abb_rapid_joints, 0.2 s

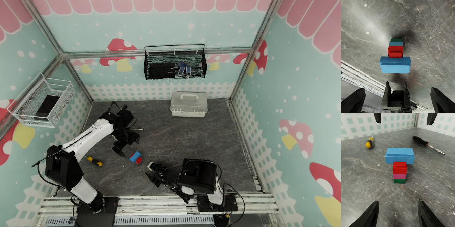R joints 72 111 17 77 16 5, 163 43 56, 55 78 -30, 82 -57 0, 56. L joints -25 98 82 -77 14 -77, 250 146 144, -14 -19 -97, 81 -59 0, 91. Camera -100 -79 898, 62 0 -79, -1 -100 -1
T_ROB_R: MoveAbsJ [71.6,111.5,16.8,77.0,16.2,5.1], vmax, fine, tool0;
T_ROB_R: g_MoveTo 56.1;
T_ROB_L: MoveAbsJ [-25.3,97.9,81.7,-76.7,13.7,-77.3], vmax, fine, tool0;
T_ROB_L: g_MoveTo 91.1;

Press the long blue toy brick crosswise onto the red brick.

T_ROB_R: MoveAbsJ [71.8,109.9,16.3,75.2,17.1,5.9], vmax, fine, tool0;
T_ROB_R: g_MoveTo 56.9;
T_ROB_L: MoveAbsJ [-25.0,96.9,81.7,-78.0,13.6,-76.7], vmax, fine, tool0;
T_ROB_L: g_MoveTo 91.5;
